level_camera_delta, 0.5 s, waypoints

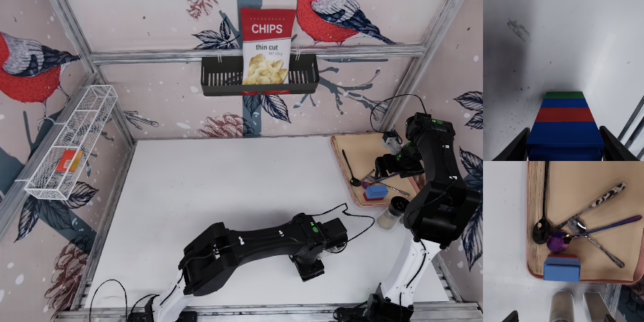R 490 729 531, -1 99 12, 100 0 8, 80. L 176 826 271, 12 99 4, 32 0 -95, 64. Camera 885, -1 77 64, 100 2 0

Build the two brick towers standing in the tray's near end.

R420494436503435500501 L468436511502486495501
